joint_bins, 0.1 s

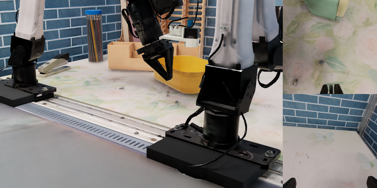R joints -2 88 13 65 4 -8, 367 -331 123, 98 -11 -19, -8 -99 15, 94. L joints -66 102 69 -33 2 4, 163 -74 83, 13 -39 -91, -95 -33 0, 7. Camera -539 -562 296, 74 60 -30, 63 -78 0

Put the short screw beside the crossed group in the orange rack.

128 128 128 128 128 128 255 128 128 128 128 128 128 0
